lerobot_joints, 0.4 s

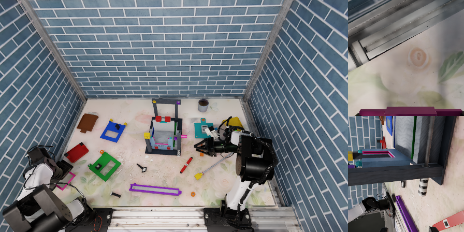R joints -9 103 53 -46 -71 -12, 294 -196 99, 13 94 -33, 5 -34 -94, 37. L joints 42 67 35 -38 -7 -20, 163 481 58, 17 32 -93, 89 -45 1, 81. Camera -120 -86 875, 63 1 -78, 0 -100 -2
{"right_j1.pos": -9.3, "right_j2.pos": 103.1, "right_j3.pos": 53.3, "right_j4.pos": -46.1, "right_j5.pos": -70.9, "right_j6.pos": -12.0, "right_grip.pos": 39, "left_j1.pos": 41.8, "left_j2.pos": 66.5, "left_j3.pos": 34.7, "left_j4.pos": -37.9, "left_j5.pos": -7.0, "left_j6.pos": -19.9, "left_grip.pos": 85}

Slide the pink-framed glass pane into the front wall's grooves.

{"right_j1.pos": -7.2, "right_j2.pos": 92.0, "right_j3.pos": 60.3, "right_j4.pos": -62.3, "right_j5.pos": -60.9, "right_j6.pos": -24.6, "right_grip.pos": 39, "left_j1.pos": 32.5, "left_j2.pos": 65.4, "left_j3.pos": 39.2, "left_j4.pos": -38.6, "left_j5.pos": -5.7, "left_j6.pos": -14.7, "left_grip.pos": 43}
